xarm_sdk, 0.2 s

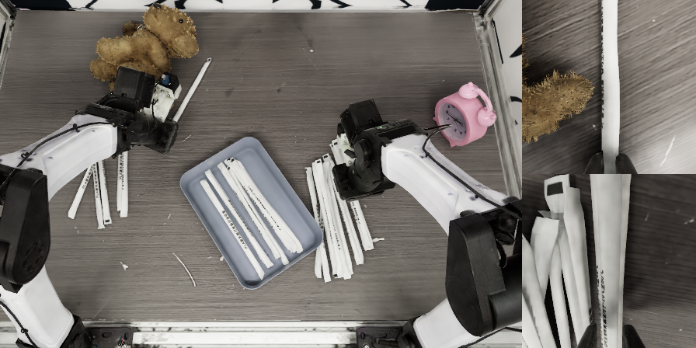R 293 -217 30, 0 0 -100, 23 -97 0, 16. L 428 174 15, 37 -17 -92, -42 -91 0, 7. Camera 52 -29 843, 32 0 -95, 0 -100 0
right.set_servo_cartesian([292.9, -216.9, 29.5, -179.8, 0.2, 13.4])
right.set_gripper_position(167)
left.set_servo_cartesian([428.3, 174.0, 14.8, 180.0, -23.8, -24.6])
left.set_gripper_position(69)

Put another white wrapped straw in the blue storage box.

right.set_servo_cartesian([293.2, -215.9, 21.0, -179.8, 0.9, 12.9])
right.set_gripper_position(155)
left.set_servo_cartesian([418.4, 164.6, 41.5, 180.1, -23.6, -24.3])
left.set_gripper_position(55)
